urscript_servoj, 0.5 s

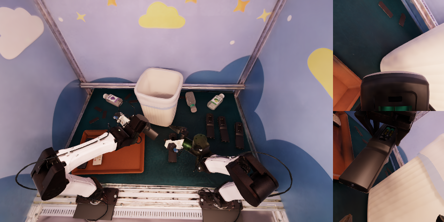R joints 34 82 19 59 -23 -55, 276 -46 179, 55 83 -8, 55 -28 79, 78. L joints -42 81 56 -23 -38 -85, 339 138 186, 81 11 -58, 52 -59 61, 49. Camera -123 -55 895, 61 3 -79, 4 -100 -1
servoj([0.5953, 1.4350, 0.3332, 1.0342, -0.3997, -0.9562]) # right
rq_move(42) # right
servoj([-0.7347, 1.4142, 0.9720, -0.4073, -0.6702, -1.4862]) # left
rq_move(120) # left

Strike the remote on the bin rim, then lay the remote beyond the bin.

servoj([0.5865, 1.4244, 0.3587, 1.1306, -0.3908, -0.9744]) # right
servoj([-0.8251, 1.4561, 1.0881, -0.4108, -0.8474, -1.7099]) # left
rq_move(237) # left
